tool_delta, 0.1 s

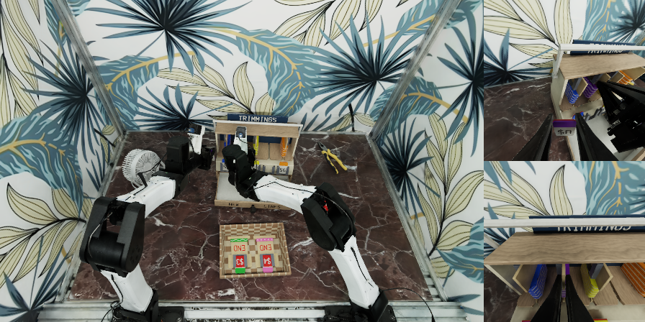R 13 707 644, 6 20 98, 100 1 -6, 4. L -101 701 610, 43 38 82, 90 -17 -40, 31. Camera 879, 2 78 62, 100 -2 0

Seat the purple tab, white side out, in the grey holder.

R498500503501499499497 L500500500500500500489
